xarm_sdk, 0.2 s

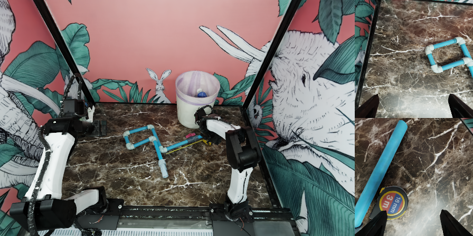R 375 -253 78, 26 -43 -86, -64 -75 18, 70. L 263 342 268, 56 8 -83, 14 -99 0, 92. Camera -175 -42 882, 65 1 -76, 4 -100 2
right.set_servo_cartesian([375.0, -253.1, 77.9, 168.3, -28.2, -34.8])
right.set_gripper_position(644)
left.set_servo_cartesian([263.3, 341.9, 267.5, -179.8, -34.2, 8.1])
left.set_gripper_position(843)

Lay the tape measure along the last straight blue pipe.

right.set_servo_cartesian([393.6, -250.9, 74.4, 177.3, -40.1, -60.6])
right.set_gripper_position(650)
left.set_servo_cartesian([263.4, 341.9, 267.5, -179.8, -34.2, 8.1])
left.set_gripper_position(850)
